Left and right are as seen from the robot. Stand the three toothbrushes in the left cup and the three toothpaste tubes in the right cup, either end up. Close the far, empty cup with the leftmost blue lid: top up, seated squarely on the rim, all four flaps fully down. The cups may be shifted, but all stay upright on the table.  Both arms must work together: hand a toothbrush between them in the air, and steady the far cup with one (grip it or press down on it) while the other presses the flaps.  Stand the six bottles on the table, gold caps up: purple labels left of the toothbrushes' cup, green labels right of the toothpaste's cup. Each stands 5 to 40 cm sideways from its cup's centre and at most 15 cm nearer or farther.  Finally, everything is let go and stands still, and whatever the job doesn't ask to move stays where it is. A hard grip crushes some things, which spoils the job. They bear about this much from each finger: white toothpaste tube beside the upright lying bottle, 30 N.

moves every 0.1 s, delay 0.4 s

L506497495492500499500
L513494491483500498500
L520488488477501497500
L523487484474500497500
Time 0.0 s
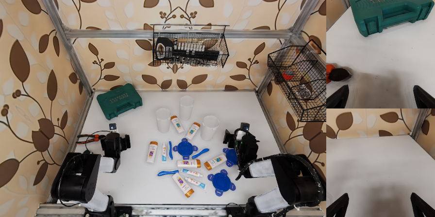C551 R591697374513533593599500486095 L433707372483553583598505517094

L523499473468500497500
L523508464463500498500
L524506461463500498493
L527503462464501498493
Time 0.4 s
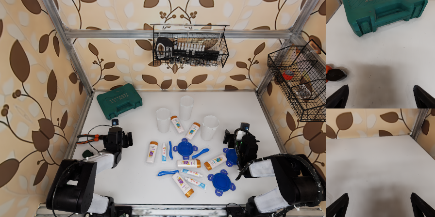C551 R591697374513533593599500486095 L438702373486562577599504514094

L530503461465502497489
L531502459465503497493
L533501458466504498488
L535500458467504498492
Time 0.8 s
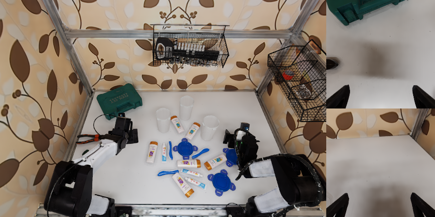C551 R591697374513533593599500486095 L447698369491581558599504511090

L523502465474503499495
L524505470476504500489
L527505474478505500489
L525504481482505500494
